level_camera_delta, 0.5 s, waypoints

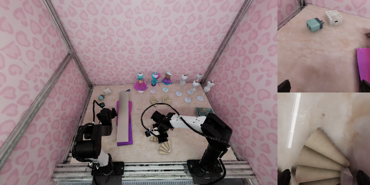R 116 860 301, -22 97 -8, -27 2 96, 90. L -277 804 485, -28 47 84, 93 -8 35, 93. Camera 878, -2 77 64, 100 2 0

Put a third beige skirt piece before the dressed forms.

R501500501500501499479 L500500500500500500500
